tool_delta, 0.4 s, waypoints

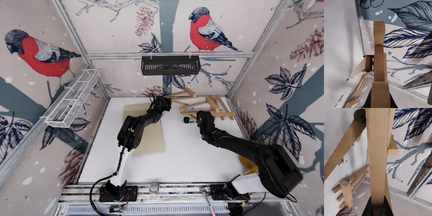R 257 619 475, 15 32 94, -16 -93 34, 13. L 62 667 639, 51 27 82, -10 -93 36, 13. Camera 797, -1 77 64, 100 1 0

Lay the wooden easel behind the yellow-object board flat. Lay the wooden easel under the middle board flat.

R531449524492497520487 L523454512506495516487
